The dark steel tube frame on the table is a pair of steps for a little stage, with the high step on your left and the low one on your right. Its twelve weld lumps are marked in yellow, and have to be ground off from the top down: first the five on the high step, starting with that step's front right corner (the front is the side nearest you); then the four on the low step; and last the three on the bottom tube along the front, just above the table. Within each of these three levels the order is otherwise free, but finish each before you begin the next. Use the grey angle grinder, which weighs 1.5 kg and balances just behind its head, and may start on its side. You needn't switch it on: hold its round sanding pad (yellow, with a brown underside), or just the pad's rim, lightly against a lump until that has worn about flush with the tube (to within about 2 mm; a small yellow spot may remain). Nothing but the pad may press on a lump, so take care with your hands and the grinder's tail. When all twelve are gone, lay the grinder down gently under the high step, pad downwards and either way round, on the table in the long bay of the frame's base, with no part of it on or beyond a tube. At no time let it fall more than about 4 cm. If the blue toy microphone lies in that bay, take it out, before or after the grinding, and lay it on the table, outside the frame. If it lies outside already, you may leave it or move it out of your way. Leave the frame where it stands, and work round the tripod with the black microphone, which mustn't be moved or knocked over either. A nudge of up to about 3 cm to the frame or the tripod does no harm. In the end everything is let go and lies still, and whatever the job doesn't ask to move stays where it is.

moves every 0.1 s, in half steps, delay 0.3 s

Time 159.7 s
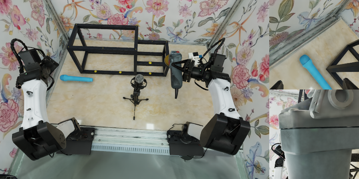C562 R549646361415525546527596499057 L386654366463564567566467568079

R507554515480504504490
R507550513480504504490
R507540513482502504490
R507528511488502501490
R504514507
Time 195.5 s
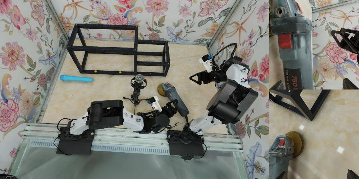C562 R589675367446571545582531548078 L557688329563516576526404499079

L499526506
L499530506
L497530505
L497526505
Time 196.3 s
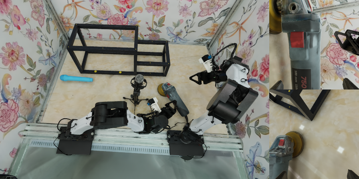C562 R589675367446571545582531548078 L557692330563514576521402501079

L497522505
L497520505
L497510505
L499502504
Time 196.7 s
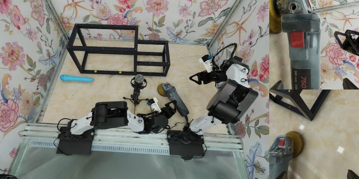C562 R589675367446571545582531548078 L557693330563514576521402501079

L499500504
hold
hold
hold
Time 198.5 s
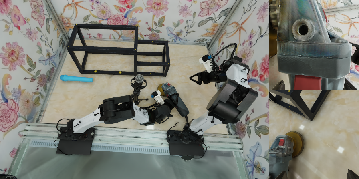C562 R589675367446571545582531548078 L565698345564514575519402502074

L509496502
L506496501
L508496498
L506496499505502503460
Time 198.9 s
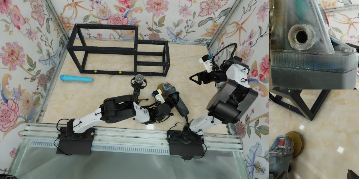C562 R589675367446571545582531548078 L566698346565513575517402502074

L506498499505502503460
L504504499503502505460
L504504499503502505460
L502504500503502505460
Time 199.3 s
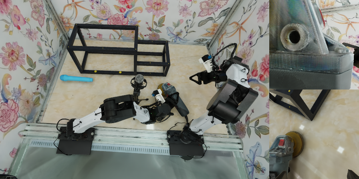C562 R589675367446571545582531548078 L566697347565512575516401501057

L504466501506500492490
L507428503510498479490
L507390505511498467490
L509354504515496456490
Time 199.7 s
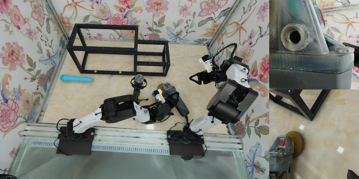C562 R589675367446571545582531548078 L566697347565511575516401501057

L509356504515498456490
L509356504515498456490
L509356504515498456490
L509356504515498456490
L507320505516496445490
L507322505516496445490
L505324505516496445490
L505326505516496445490
L505326505514496446490
L505326505514496446490
L505326505514496446490
L503330505514496446490
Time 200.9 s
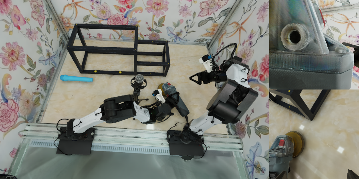C562 R589675367446571545582531548078 L567697347565511575516401501057

L503334503512496444490
L499340504508496443490
L498346502505496441490
L500354502505498441490
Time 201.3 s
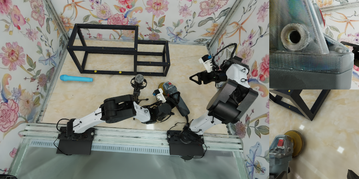C562 R589675367446571545582531548078 L567695347565510575518402497057

L500332500507500433490
L497328497507502433490
L493334495508504435490
L492376494507504447490
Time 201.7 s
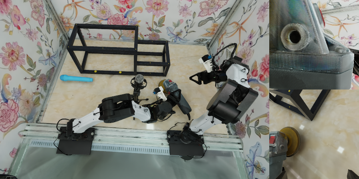C562 R589675367446571545582531548078 L567687348563505577513401495057

L496418493505506460490
L500456492504508470490
L506484488502512481490
L508494488502514483490
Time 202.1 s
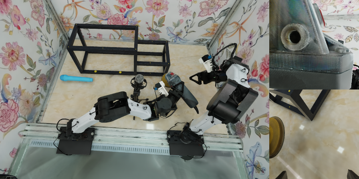C562 R589675367446571545582531548078 L567667349560490579493401492057

L509492486503514485490
L509492486503514485490
L509492486503514485490
L506492488503512487490
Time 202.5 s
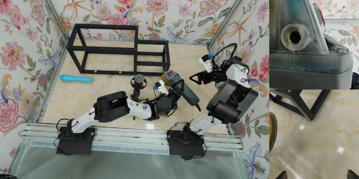C562 R589675367446571545582531548078 L566664349558487581489401492057

L502494491503508487490
L499470488503498495490
L497446486503488503490
L485404489504484507490
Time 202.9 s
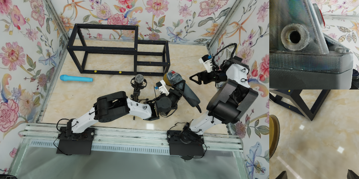C562 R589675367446571545582531548078 L568664348562487577488401493057

L474354494508482506490
L474340494509486494490
L474338495510488479490
L479360497510490473490
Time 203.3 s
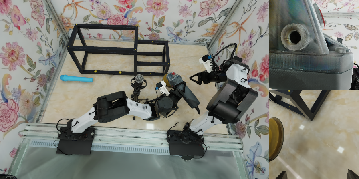C562 R589675367446571545582531548078 L568668348562494578498400494057

L466354504511496477490
L451342511513502483490
L455358508511502485490
L433340513514510480490
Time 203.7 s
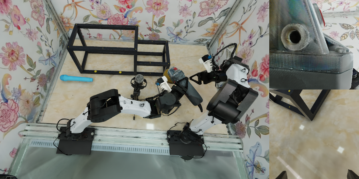C562 R589675367446571545582531548078 L567655347562493578499400492057

L417336521516514480490
L430378516515510484490
L420384518515514486490
L415388513517522486490
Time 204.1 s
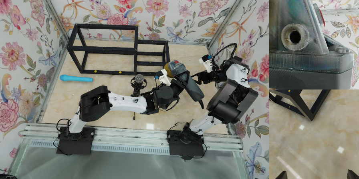C562 R589675367446571545582531548078 L563640348567490574496401490057

L408406500518532490490
L405406499518532488490
L410402493517530484490
L411408487516528482490
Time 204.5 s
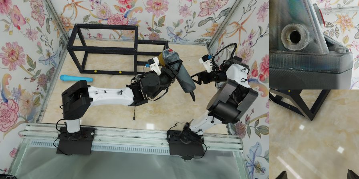C562 R589675367446571545582531548078 L551628352573487567494401487057

L411416479516528482490
L409424477516528482490
L407434478515526484490
L405442480515522486490
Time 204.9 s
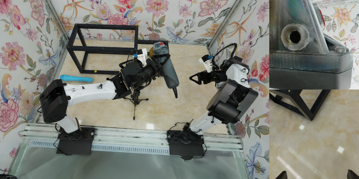C562 R589675367446571545582531548078 L537622355582488555495401487057

L406448482515520486490
L435450484515514484490
L439458485513514487490
L435470486514514489490
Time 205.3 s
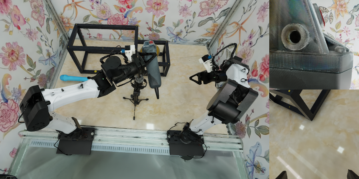C562 R589675367446571545582531548078 L522620353589489544494401488057

L422484483513516493490
L441480491513508493490
L444486496511504493490
L444496496511506495490
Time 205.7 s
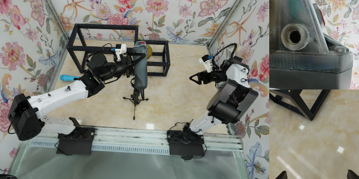C562 R589675367446571545582531548078 L511619350594490534493401488057

L433516493510508500490
L451510501508504500490
L457522510507500503490
L460536513505500505490
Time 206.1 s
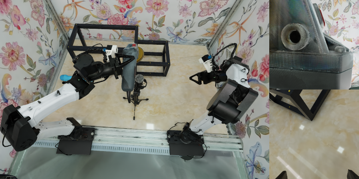C562 R589675367446571545582531548078 L500621348596491528494401489057

L452556513504502507490
L454572523500498510490
L459578530501496512490
L468580532503498512490
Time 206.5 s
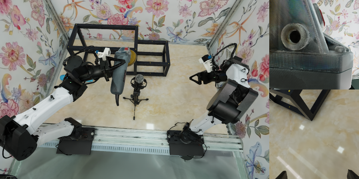C562 R589675367446571545582531548078 L490625346597494523496401489057

L473586537503498514490
L479590544505496513490
L483594553505496513490
L489604560501496514490
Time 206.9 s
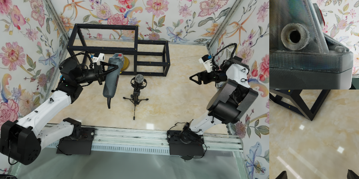C562 R589675367446571545582531548078 L482635347598500521501400493057

L490610564499494515490
L492610563499494515490
L493610561501496514490
L497610558501498514490
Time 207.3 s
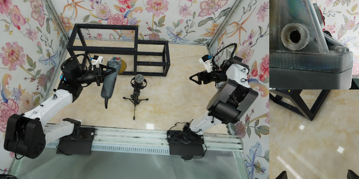C562 R589675367446571545582531548078 L479646351598505521506400495057

L498610554501500514490
L500584537502502510490
L501574533502502510490
L503564532504502507490
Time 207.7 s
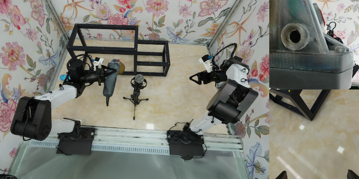C562 R589675367446571545582531548078 L477660359596512524513401498057

L505564534504504507490
L504564534501502506490
L503554532501502506490
L503534524505502503490
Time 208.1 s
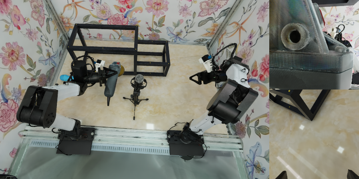C562 R589675367446571545582531548078 L477669363596516524517401501057

L505528521505504503490
L506526517504506501490
L504534518500506502490
L503540516498506502490
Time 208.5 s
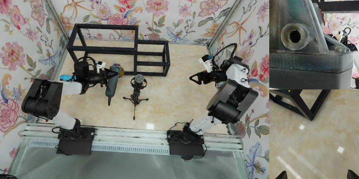C562 R589675367446571545582531548078 L477675366595520525519402504057

L503542512497506503490
L505542511494506501490
L506536509496506501490
L506530507498506500490
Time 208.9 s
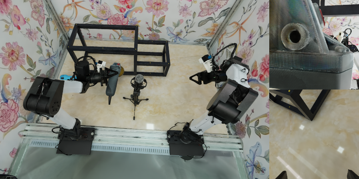C562 R589675367446571545582531548078 L477677368595520525520402503057

L505526505
L505522505
L505524503
L505524503498506500490
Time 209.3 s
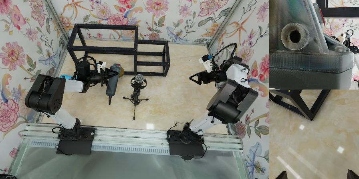C562 R589675367446571545582531548078 L477679369595521525521402504057

L504522501498506500490
L503516497
L503506495
L503496495
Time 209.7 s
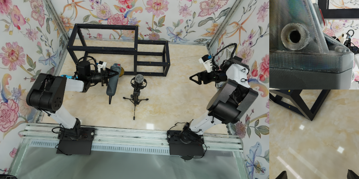C562 R589675367446571545582531548078 L477680370594522525521402505057

L503492495
L503492495
L503494495
L501496496
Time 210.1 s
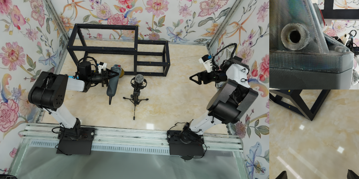C562 R589675367446571545582531548078 L477682370594522524522403505057

hold
hold
hold
hold
